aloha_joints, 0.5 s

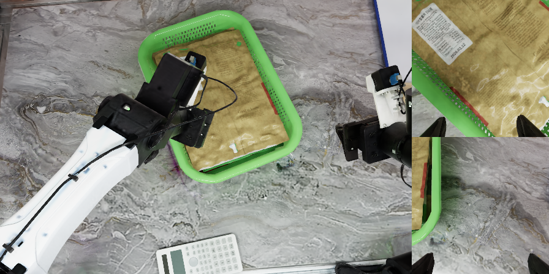R joints 12 57 51 -43 0 0, 278 -246 184, 62 14 -77, 21 -98 -1, 87. L joints -35 93 78 -47 -3 -7, 328 77 161, 41 -24 -88, -48 -88 1, 67. Camera 41 54 835, 34 -1 -94, -8 -100 -1
[-0.617, 1.626, 1.370, -0.827, -0.046, -0.118, 0.77, 0.209, 1.001, 0.888, -0.759, -0.002, -0.006, 1.00]

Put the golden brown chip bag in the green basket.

[-0.498, 1.107, 0.938, -0.720, -0.028, -0.010, 1.00, 0.209, 1.001, 0.888, -0.759, -0.002, -0.006, 1.00]
